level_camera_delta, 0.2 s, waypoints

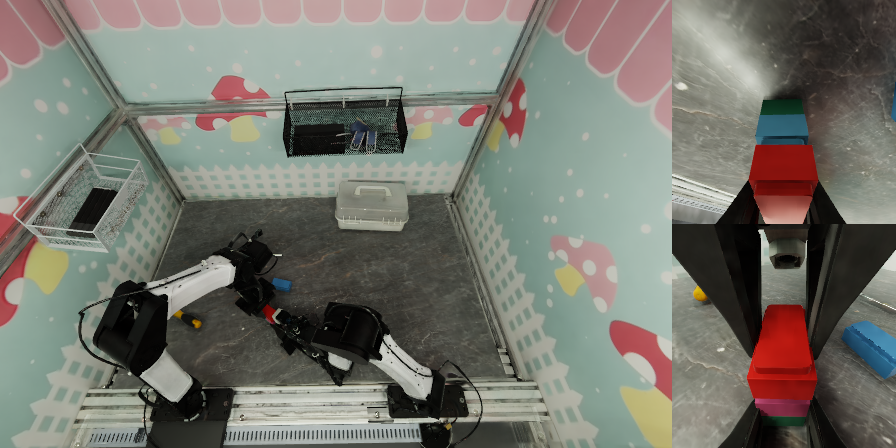R -191 879 312, -79 24 56, 58 0 81, 31. L -218 836 332, 20 97 -13, 60 -2 80, 31. Camera 898, -1 79 62, 100 1 0

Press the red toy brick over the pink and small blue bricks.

R500500500500500500469 L500509500500500500469
